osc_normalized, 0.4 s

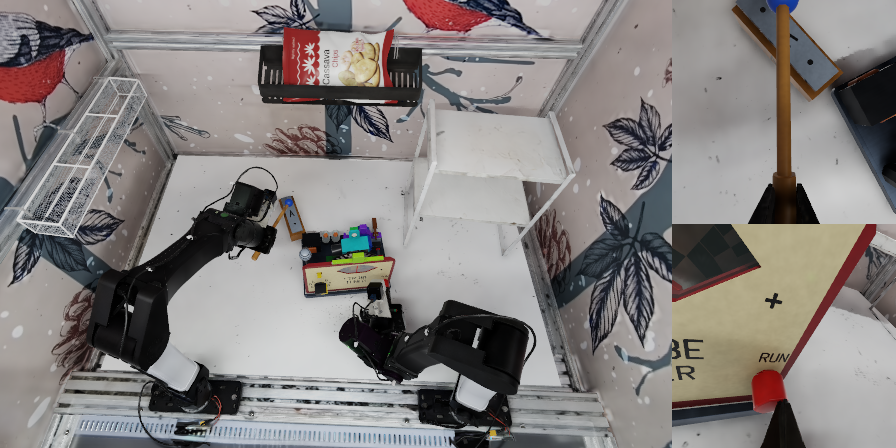R 251 -136 57, 94 -20 -26, -11 -94 32, 0. L 366 183 111, 41 -14 -90, -33 -94 0, 13. Camera -108 -19 932, 54 2 -84, 4 -100 0

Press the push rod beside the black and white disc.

[0.000, 0.000, 0.002, 0.000, 0.000, 0.000, 1.00, 0.000, 0.000, 0.000, 0.000, 0.000, 0.000, 1.00]
